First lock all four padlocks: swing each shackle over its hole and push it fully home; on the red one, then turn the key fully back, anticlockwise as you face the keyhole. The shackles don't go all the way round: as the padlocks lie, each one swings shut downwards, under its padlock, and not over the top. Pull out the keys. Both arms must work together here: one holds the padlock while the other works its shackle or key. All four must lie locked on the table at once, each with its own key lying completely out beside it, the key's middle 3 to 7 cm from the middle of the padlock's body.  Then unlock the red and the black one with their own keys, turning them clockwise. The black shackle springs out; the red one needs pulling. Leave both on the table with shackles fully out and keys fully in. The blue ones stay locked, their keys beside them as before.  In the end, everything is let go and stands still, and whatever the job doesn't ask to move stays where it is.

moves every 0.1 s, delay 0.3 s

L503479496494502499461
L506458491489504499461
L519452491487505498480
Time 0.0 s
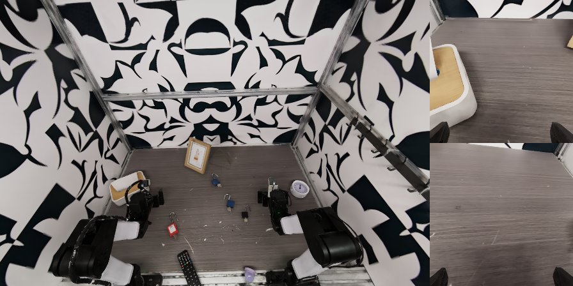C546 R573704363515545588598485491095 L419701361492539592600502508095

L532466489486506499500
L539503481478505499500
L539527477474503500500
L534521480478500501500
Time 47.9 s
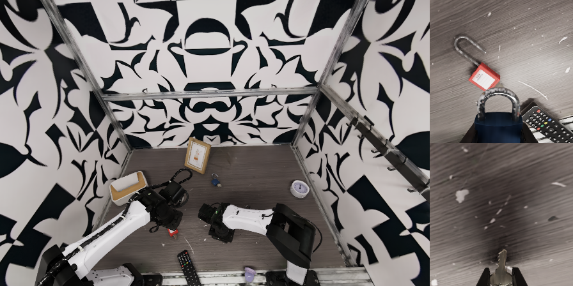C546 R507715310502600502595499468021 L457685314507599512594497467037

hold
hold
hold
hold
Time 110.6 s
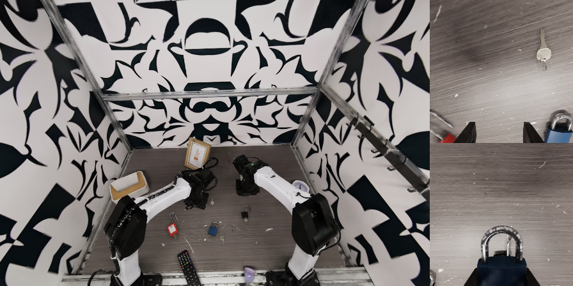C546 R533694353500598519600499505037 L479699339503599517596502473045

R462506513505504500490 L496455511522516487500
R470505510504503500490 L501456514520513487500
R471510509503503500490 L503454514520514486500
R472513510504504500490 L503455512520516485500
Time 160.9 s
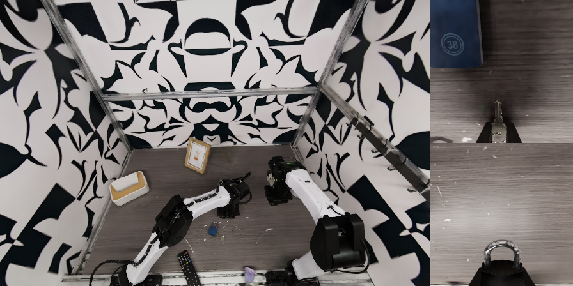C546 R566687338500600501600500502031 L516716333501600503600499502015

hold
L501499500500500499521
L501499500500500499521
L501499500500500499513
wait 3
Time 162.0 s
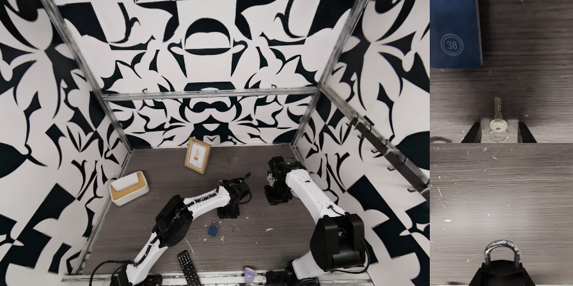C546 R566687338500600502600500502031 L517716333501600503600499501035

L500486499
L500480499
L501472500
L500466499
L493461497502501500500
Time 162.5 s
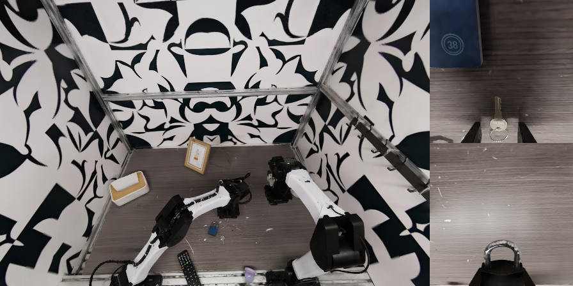C546 R566687338500600502600500502031 L517715333501600503600499501035

L486457494503503500500
R490504500 L472459495505506500500
R481508500 L460465498508508500500
R474511499 L454473500509509501500
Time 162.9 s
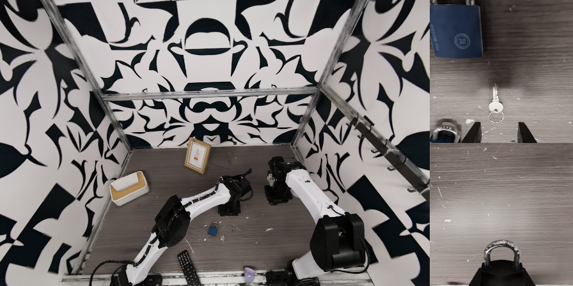C546 R566687338500600502600500502031 L517707333502600504600498501035

R466515498 L455479508511509499500
R463519497 L458483512512510498500
R460522496499503500490 L459485512513511498500
R472519495498504499490 L472487511511509498500
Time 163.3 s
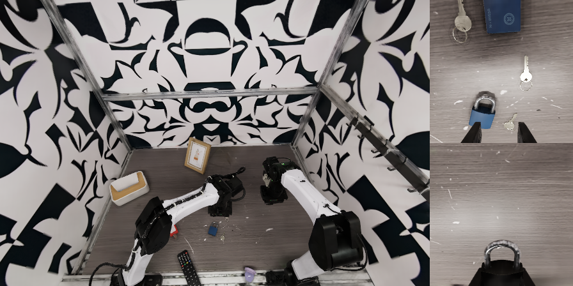C546 R560688339500600503600500504031 L505699329502600507600499493035

R472518495499505499490 L473486512511509497500
R469519495499505499490 L470487512511509497500
R463521496499504500490 L461488510511510498500
R471518496499503500490 L470487510510508498500
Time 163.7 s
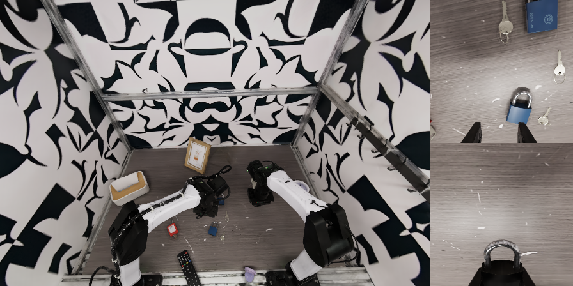C546 R548692339500600503600500506031 L492695329504599515599498485035

R473520498500504500490 L472486511511509498500
R471522499500504500490 L469487510511510498500
R467527499500504500490 L460488508511511498500
R474522499 L470489509510508498500
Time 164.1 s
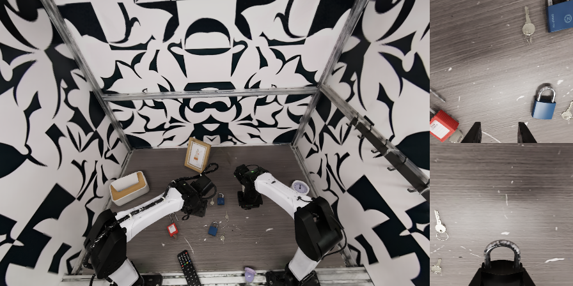C546 R536698338500600502600500505031 L481691330509597522597496476035

R485521501501503501490 L473487509510510497500
R493521502502503501490 L472489509510511496500
R497527500501503501490 L464490507510512496500
R500526496 L474489507509510496500
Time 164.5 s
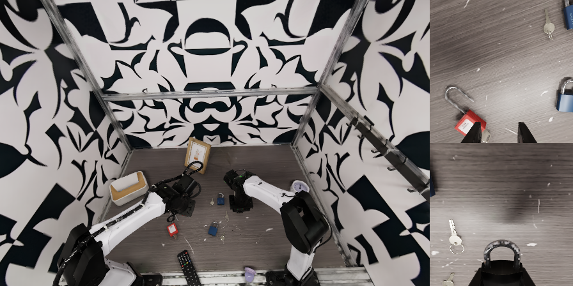C546 R528705337501600500600499505031 L469688330512595528595497470035

R501523495 L478488507509512496500
R501518496 L476489508509513496500
R501518495 L466490506509513495500
R503516494 L475490506509511496500
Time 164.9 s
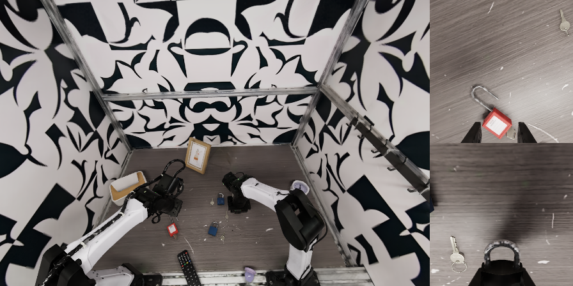C546 R527711339500600502600500503031 L457685331516593534593497463035

R503514493 L478488506509513495500
R503512493 L477489506509515495500
R503512492 L468488507509514494500
R504512491 L478490504508512496500
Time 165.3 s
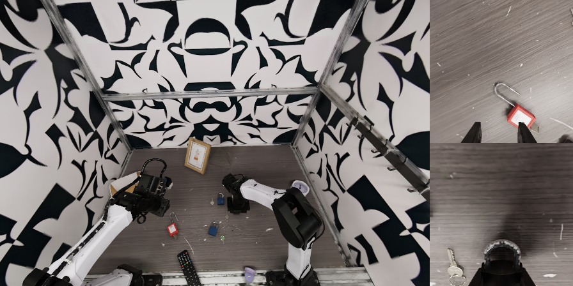C546 R526714339499600503600501503031 L445682331521590539590497457035

R504510491498501498490 L482490502508515495500
R504508491498501498490 L479489502508516494500
R504507492498501498490 L468487503509516493500
R505507492497501498490 L479488504509514494500
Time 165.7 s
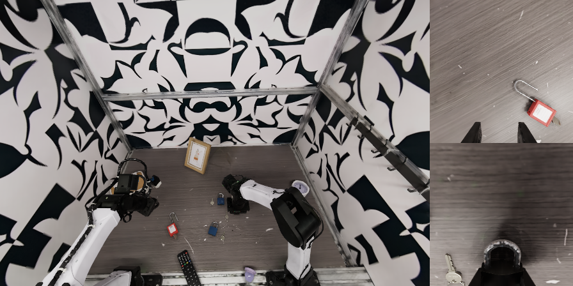C546 R526716340499600504600501503031 L434679332527586542587497451035

R505508491497501498490 L483485506510516494500
R504507492 L480483506510517493500
R503504494 L469481508511516492500
R501501498 L478484507509514494500
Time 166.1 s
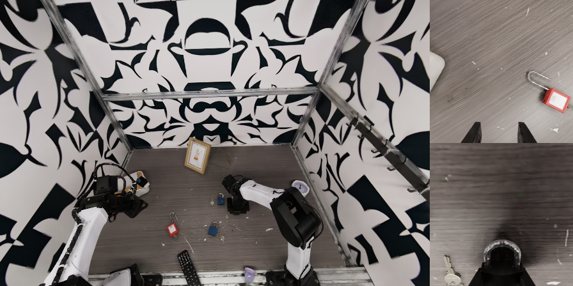C546 R526716339499600503600501502031 L422678331534583544583495444035

L484486504509515493500
L486485503509515493500
L482485504509513492500
L483487504508511493500
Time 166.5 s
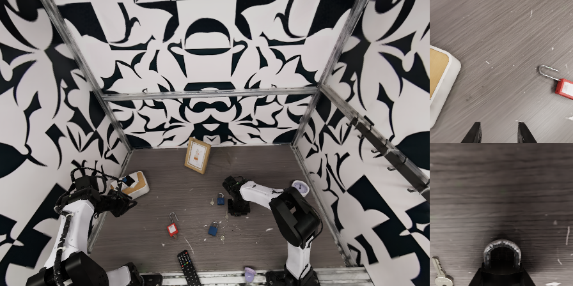C546 R527718338500600502600500501031 L410675332542579545577495437035

L492489502507510493500
L495489502506508493500
L496490502506507493500
L496491503505505494500
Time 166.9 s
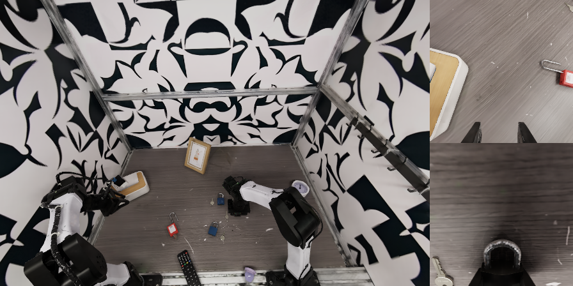C546 R527718338500600502600500501031 L402673333549575545571496430035

L496492503505504494500
L497492503504504494500
L496492504504503494500
L496492504504503493500
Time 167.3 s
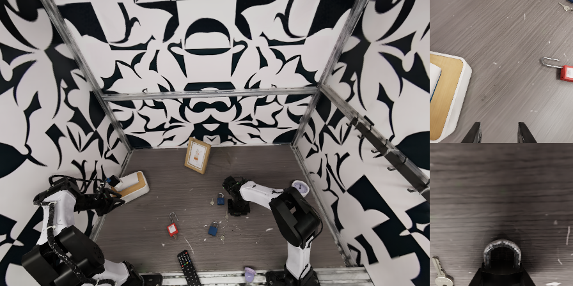C546 R527718338500600502600500501031 L399671332552573544567497426035

L499493503503502494500
L502494503503501494500
L504495503503501494500
L504495503502500494500
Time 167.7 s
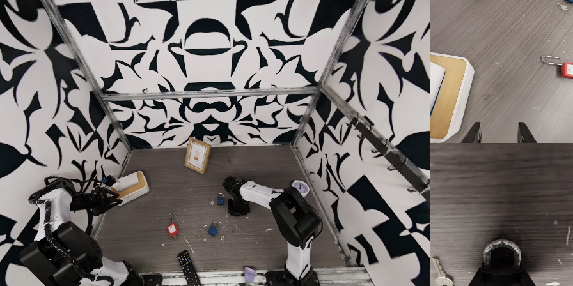C546 R527718338500600502600500501031 L396670332554571544565498424035

L503495503502500495500
L503495503502500495500
L502496503502500496500
L501497502501500497500
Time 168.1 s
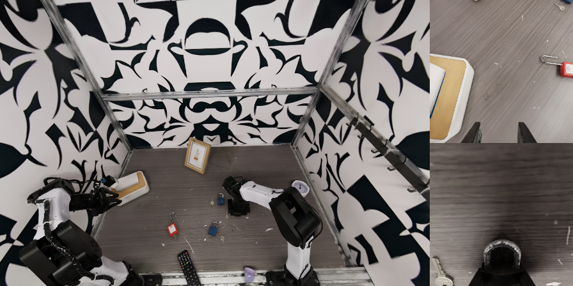C546 R527718338500600502600500501031 L396670332556570544564497423035

L501498501
hold
hold
hold
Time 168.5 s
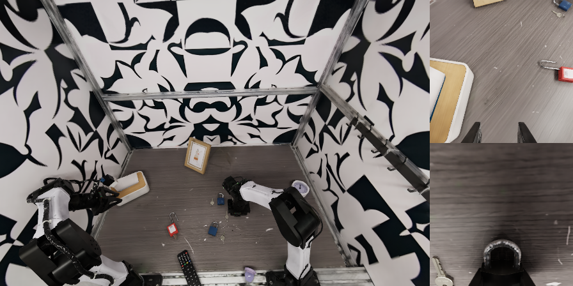C546 R527718338500600502600500501031 L396669333558568545563496423035

hold
R500500500500500500514
R500500500500500500505
R500500500500500500515
R499499501501500500507
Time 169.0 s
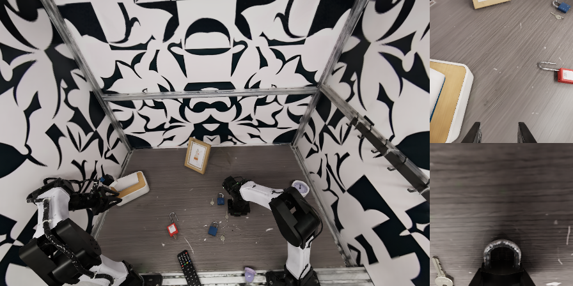C546 R527718338500600502600500501031 L396669333559567545563496423035

R499499501501500500506
R499499501
R499499502
R500499502
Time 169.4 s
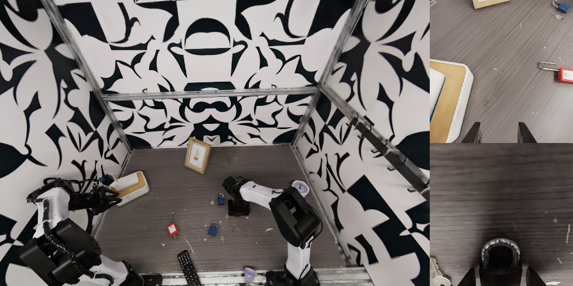C546 R528718337501600501600499501046 L396669333559567545563496423035

R500499502
R500499502
R500496502
R500492502
R500486502
R499480502
R498471504
R496463506503500502500
R493457505504499502513
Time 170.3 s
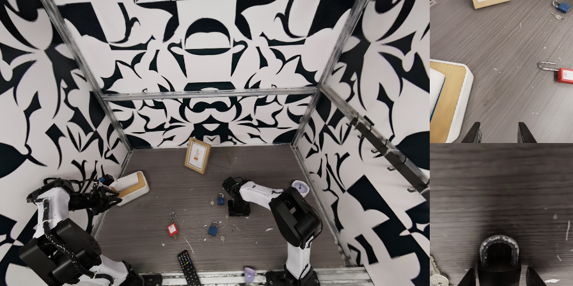C546 R528718336502600500600498502046 L396669333559567545563496423035

R491455502503498502513
R479464495503495501507
R469473490504493501500
R465481487504493501500
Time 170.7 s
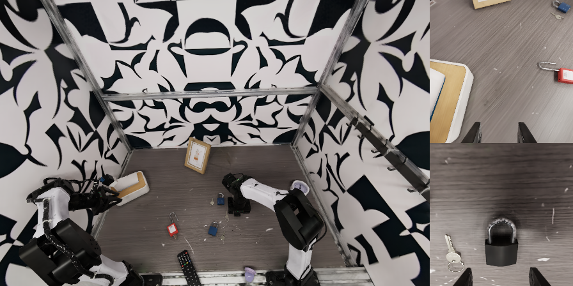C546 R526708337501600501600499503058 L396669333559567545563496423035

R462485488504493501500
R461487492505494501500
R460491494505494501500
R459496491504494500500
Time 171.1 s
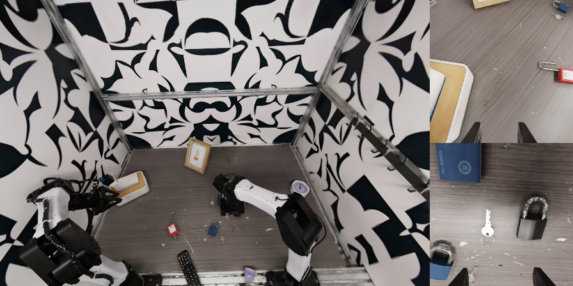C546 R516703332500600504599499513058 L396669333559567545563496423035

R459498491503494500500
R459496492504495500500
R458495492504494501500
R458495492504494501500
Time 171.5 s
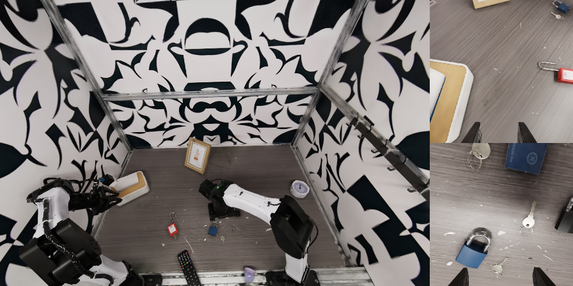C546 R504701329499600507598500521058 L396669333559567545563496423035

R459495492504494501500
R459496491504494501500
R459496491504494501500
R459496491504494501500
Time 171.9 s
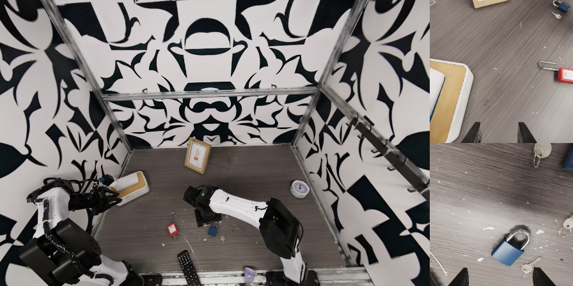C546 R488700324497599511595500531058 L396669333559568545563496423035

R458497492504494501500
R458498492504493501500
R460499492504493501500
R463504496504493501500
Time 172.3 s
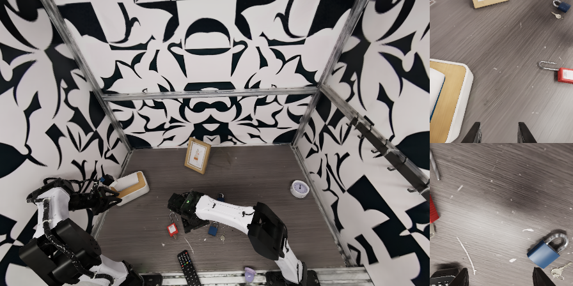C546 R476699320494599513592500538058 L396669333559568545563496423035

R468508500504494500500
R473510504504495500500
R478510505503495500500
R483507504503495500500
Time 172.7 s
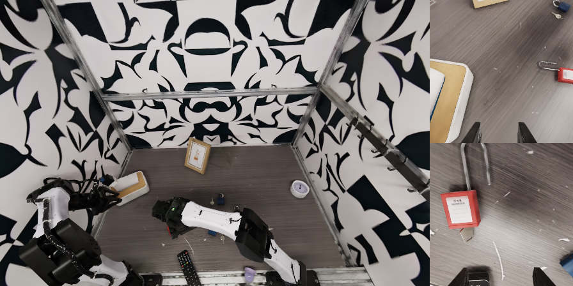C546 R462700316491598516589501545058 L396669333559568545563496423035

R485504504503496501500
R486503504503496501500
R487503504502496501500
R487504504502496501500
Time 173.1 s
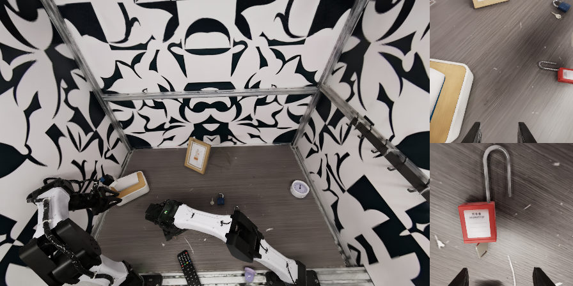C546 R456704317491598517588499548058 L396669333559568545563496423035

R488504504502496501500
R488504503502496501500
R489503503502497501500
R491502503502497501500
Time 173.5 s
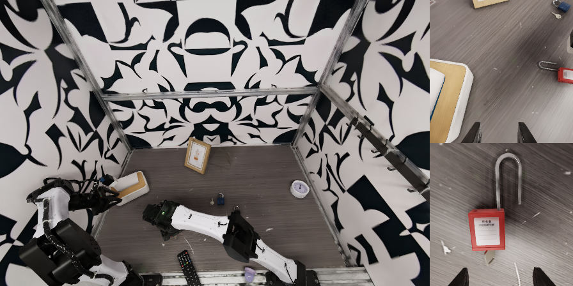C546 R453705317490598518586499550058 L396669333559568545563496423035

R494501503
R495500503
R495499503
R495499503
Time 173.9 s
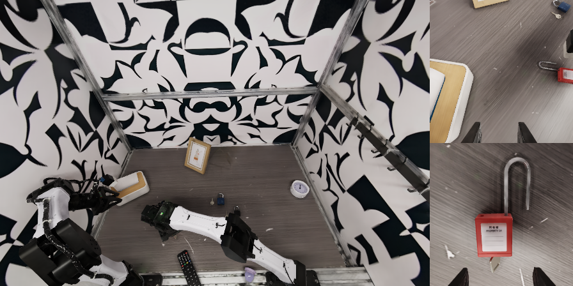C546 R451706317490598518586499552058 L396669333559568545563496423035

R495500503
R496500503
R498501502
R498500501
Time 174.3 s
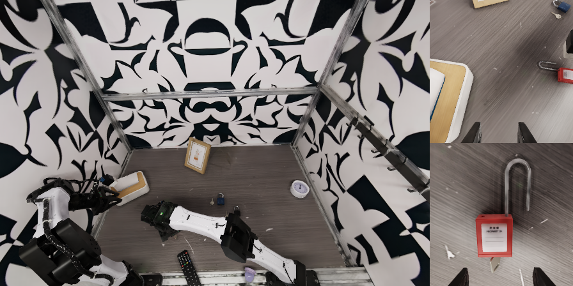C546 R451706318489598518585499553058 L396669333559568545563496423035

R498500501
R498499501
R498500500
hold
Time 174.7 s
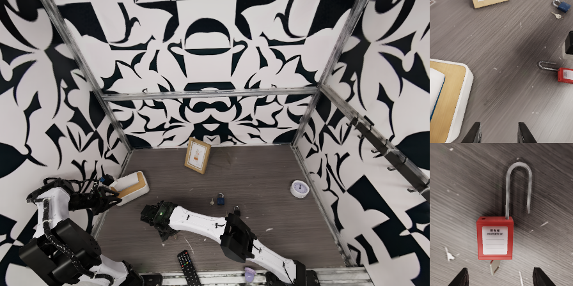C546 R450706318489598519585499553058 L396669333559568545563496423035

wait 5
R497507502502501501500
R492513505504502502500
R493520506504502502500
R495523505503502501500
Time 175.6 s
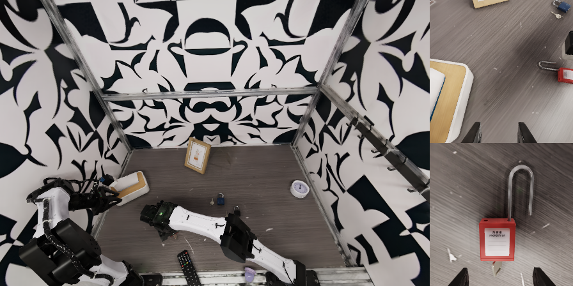C546 R450706318488597520585500553058 L396669333559568545563496423035

R499523505
R499515504
R500513504
R501512504
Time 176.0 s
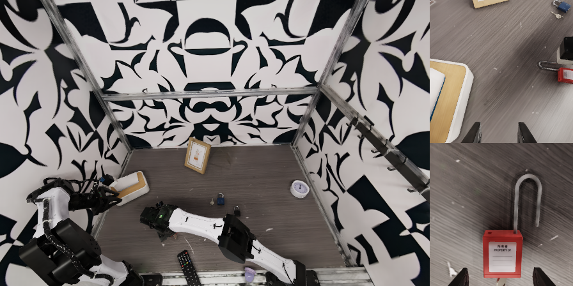C546 R448710319486596523585499553058 L396669333559568545563496423035

R502514504
R503515504
R504515503499502498500
R504515503
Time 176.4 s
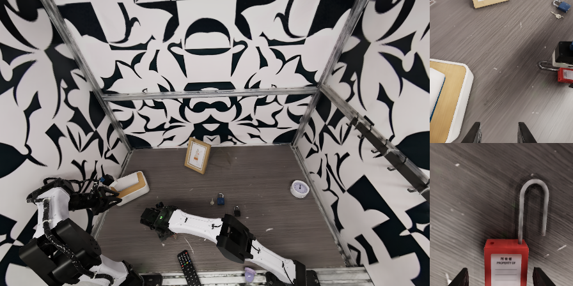C546 R446713320485596524585500553058 L396669333559568545563496423035

R504512503
R504509502
R504506502
R503505502
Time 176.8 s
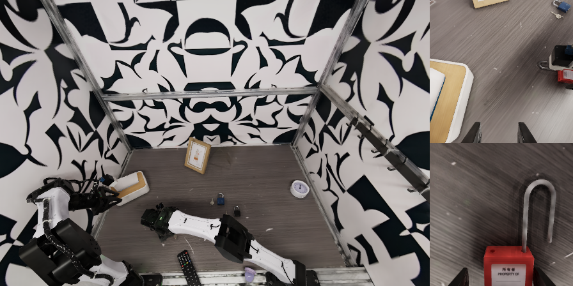C546 R446715320485596524585500553058 L396669333559568545563496423035

R504505502
R504505501
R504505501
R504504501
R502501501
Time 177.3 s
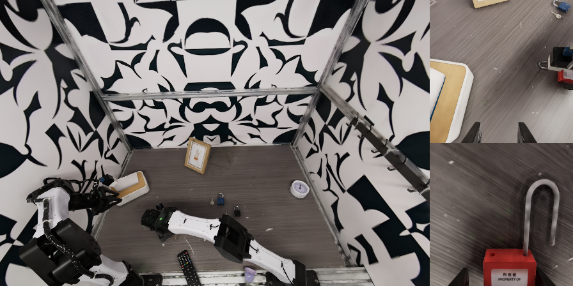C546 R446716320486596524585500553058 L396669333559568545563496423035

R501501502
hold
hold
hold
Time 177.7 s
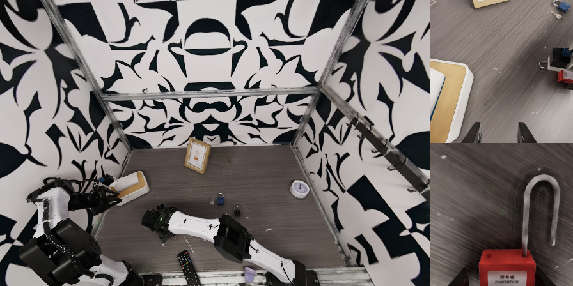C546 R446717320487596523585499553058 L396669333559568545563496423035

hold
R501500502
R502500503
R502500503
R502500503
R502500503501500500460
R502500502501500500460
R502500499501500499461
R503500499501500499463
R503500499501500499463
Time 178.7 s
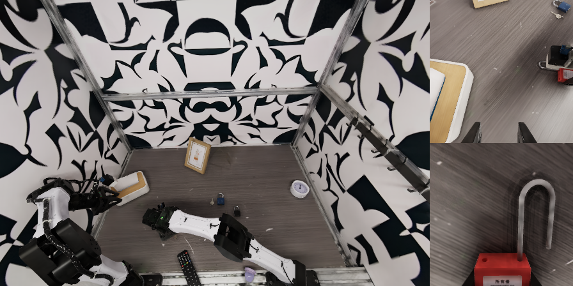C546 R446717321486596523586500552038 L396669333559568545563496423035

R503500499500499499463
R503496499
R503493499
R503487499
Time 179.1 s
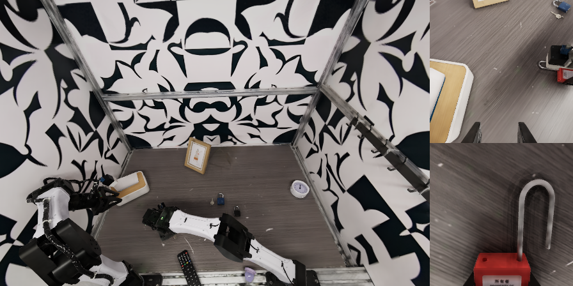C546 R446717321486596524586500552038 L396669333559568545563496423035

R502480499
R501471499
R498463500
R500458500506495506490 L515496502502503497540
R507459497511490509490 L529492503504507495540
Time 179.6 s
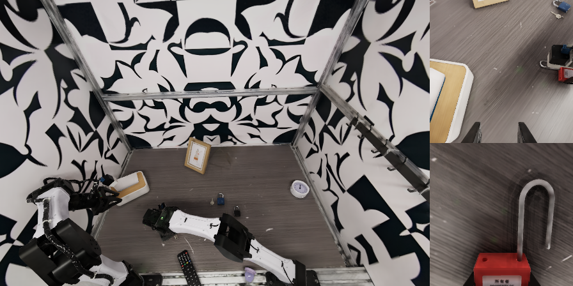C546 R448716321488597523586498552038 L396669333559568545563496423035

R508465496510490509490 L528492503504506495537
R496448502514487517490 L536489503506507492517
R484439508517485525490 L540488502506508490509
R486448506514487521490 L533491502505506490500
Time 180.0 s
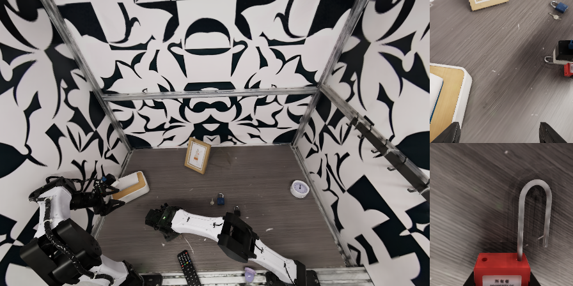C546 R456714319493597524583492555038 L399668334560567543561497421078

R487447509515486522490 L537489503505507489500
R486448514517484524490 L540488503505507488500
R490456510514487520490 L533490502504506490500
R490451515514486522490 L537488502504507489500
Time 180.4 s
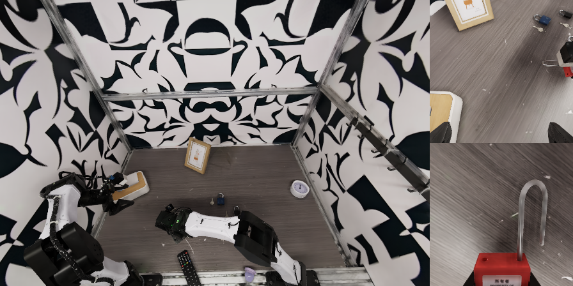C546 R461707319482593532577493563038 L409666335567562541553498415091

R487446521516485526490 L539486503504507488500
R488452517513487523490 L531489502503505489500
R488449517513485525490 L536488502504506489500
R484445517514482528490 L538487503504506488500
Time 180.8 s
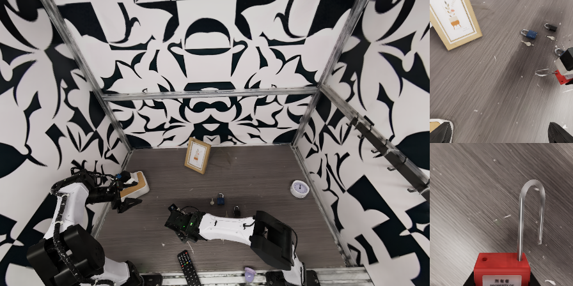C546 R467702321467586538568494573038 L419663336575555536545498410091

R485451511512484524490 L531489502503505489500
R486447513513483526490 L535487503503506488500
R484442515514481529490 L537486504503507487500
R485448510512483526490 L530489503502505489500
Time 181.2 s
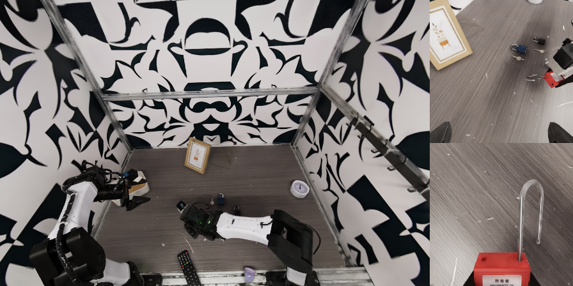C546 R473699326455580540562495579038 L430660337582549531536498407091

R488443514513482527490 L535487503503507488500
R486439513514480530490 L536486503502507487500
R485443508512482527490 L529488502502505489500
R489440510513481528490 L534487502502507488500
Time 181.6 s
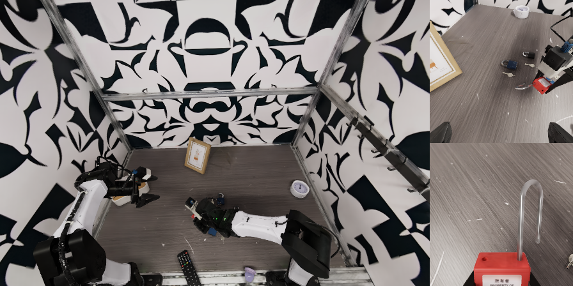C546 R477696329443572540555497584038 L438658338587542526529498404091

R490437510515479531490 L536486503502507487500
R488441505513481527490 L529487503502506489500
R493439508514480528490 L533486503502507488500
R493434508515478531490 L535485504502508487500
